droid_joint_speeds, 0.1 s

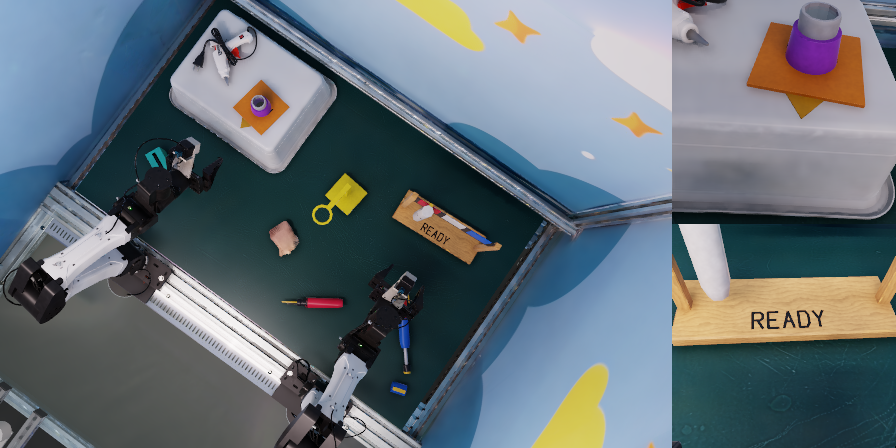R joints 0 80 28 22 1 -4, 380 -315 113, 87 -3 -49, -1 -100 5, 92. L joints -7 61 30 5 -4 -8, 344 272 172, 90 -4 -44, 0 -100 9, 71. Camera 313 -144 1471, 6 4 -100, 58 -81 0

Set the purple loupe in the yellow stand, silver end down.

[0.00, 0.00, 0.00, 0.00, 0.00, 0.00, 0.00, 0.02, 1.09, 1.18, -0.40, 0.19, 0.33, 0.23]
